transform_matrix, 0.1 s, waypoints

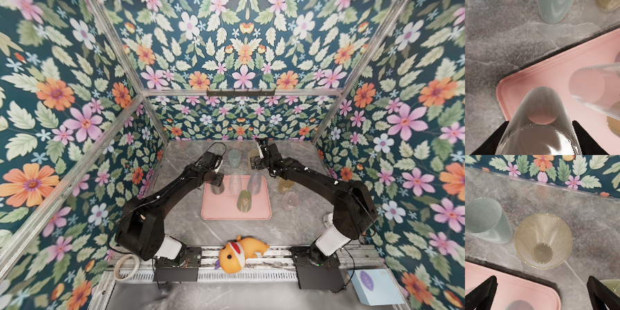R 436 -90 169, 71 18 -68, 25 -97 1, 92. L 344 153 124, 41 -18 -89, -41 -91 0, 63. Camera -46 64 803, 63 0 -78, -1 -100 0
right matrix: 0.659 0.250 0.709 0.436 0.178 -0.968 0.176 -0.090 0.730 0.010 -0.683 0.169; gripper: 0.092
left matrix: 0.814 -0.406 0.414 0.344 -0.362 -0.914 -0.184 0.153 0.453 0.000 -0.891 0.124; gripper: 0.063

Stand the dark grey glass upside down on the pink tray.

right matrix: 0.661 0.241 0.711 0.436 0.169 -0.970 0.173 -0.090 0.732 0.005 -0.682 0.169; gripper: 0.093
left matrix: 0.821 -0.402 0.406 0.341 -0.360 -0.916 -0.177 0.155 0.443 -0.001 -0.896 0.122; gripper: 0.052
